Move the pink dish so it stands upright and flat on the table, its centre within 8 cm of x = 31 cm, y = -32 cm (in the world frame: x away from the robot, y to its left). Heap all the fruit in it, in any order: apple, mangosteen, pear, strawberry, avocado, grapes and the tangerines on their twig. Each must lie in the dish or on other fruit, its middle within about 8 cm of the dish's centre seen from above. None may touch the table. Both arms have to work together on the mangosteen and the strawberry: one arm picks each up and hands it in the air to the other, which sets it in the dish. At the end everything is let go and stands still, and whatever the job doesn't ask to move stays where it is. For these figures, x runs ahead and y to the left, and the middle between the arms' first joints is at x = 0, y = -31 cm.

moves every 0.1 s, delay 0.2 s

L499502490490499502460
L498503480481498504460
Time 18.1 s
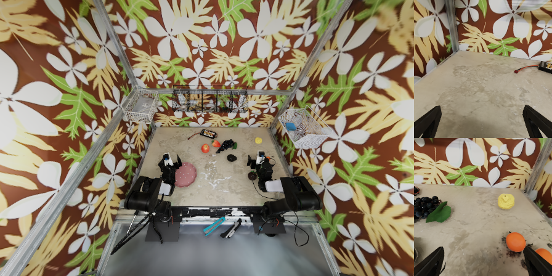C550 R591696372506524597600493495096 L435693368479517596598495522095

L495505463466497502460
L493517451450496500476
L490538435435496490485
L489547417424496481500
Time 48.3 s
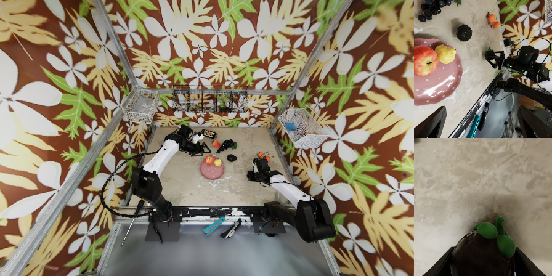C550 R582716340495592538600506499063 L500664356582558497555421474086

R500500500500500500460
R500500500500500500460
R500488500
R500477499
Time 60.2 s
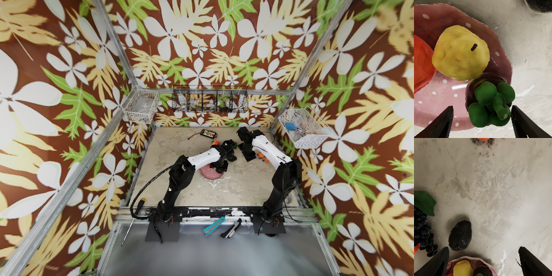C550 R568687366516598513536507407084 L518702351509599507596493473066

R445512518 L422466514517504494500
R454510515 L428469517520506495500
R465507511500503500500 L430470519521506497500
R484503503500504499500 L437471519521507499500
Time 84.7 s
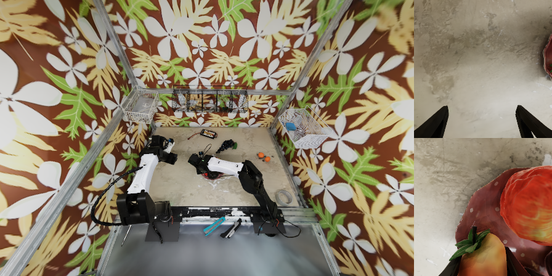C550 R496713352498593537598494519046 L440682359514591540595499469078

R499500500500500501512
R499500500500500501511
hold
hold
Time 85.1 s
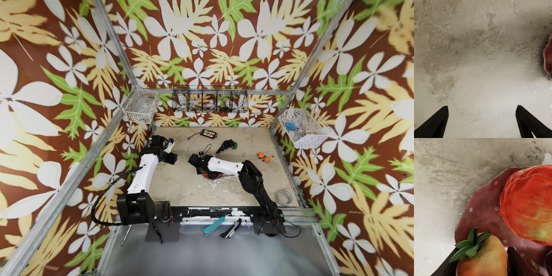C550 R496713352499593536598494519058 L440682359514591540595499469078

hold
R499487497
R499476494
R509456491500500500500
R518435491
R540434502500499499500
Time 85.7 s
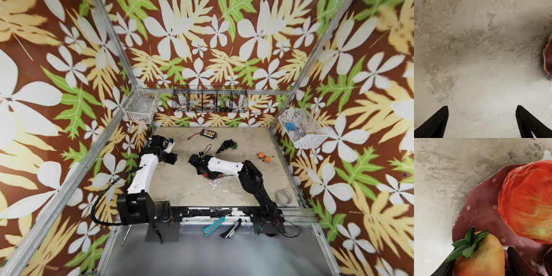C550 R498713351501594535598492519058 L440682359514591540595499469078

R561442513499498496500
R579465522497497491500
R589486524493496487500
R586496521491493486500
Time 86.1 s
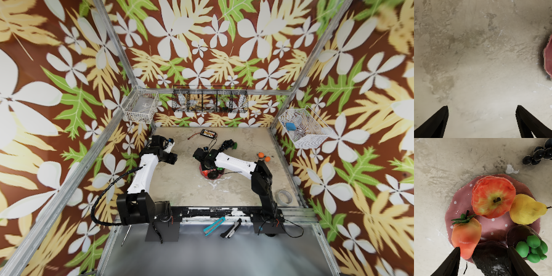C550 R508697354501593536598492518058 L440682359514591540595499469078

R580495519491491489500
R577490520491489492500
R576488521491489494500
R575488522490488495500
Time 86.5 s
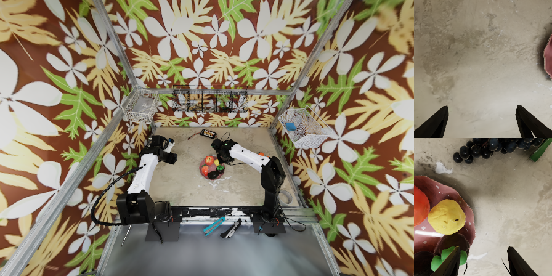C550 R542697364517595526596478517058 L440682359514590540595499469078

R575490520489488495500
R574491519488487496500
R572490521488487498500
R568490525489487499500
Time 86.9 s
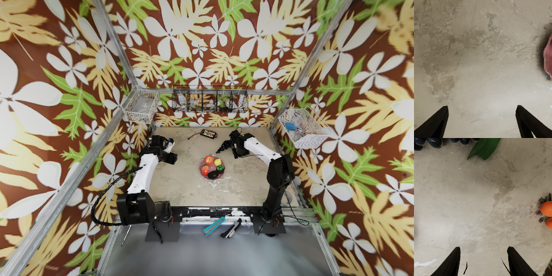C550 R570696372523596517594474522058 L440682359514590540595499469078

R566496524487487500500
R557500519487487501500
R549500515488488502500
R535498509490489503500
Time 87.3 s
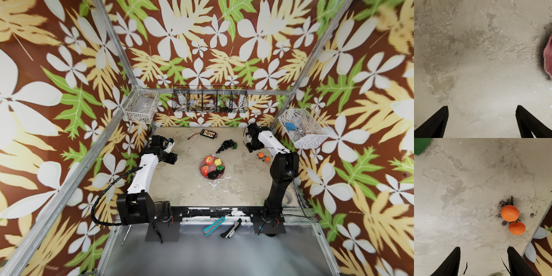C550 R596694382524597509593474527058 L440682359514590540595499469078

R526497507491490503500
R511498502493492503500
R501499499495493503500
R495500495496495503500
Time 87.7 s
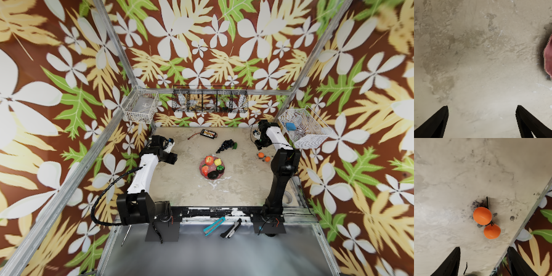C550 R608693386524597504591476534058 L440682359514590540595499469078

R494499496497496503500
R494499498498497503500
R494499498498497503500
R496499499499498503500
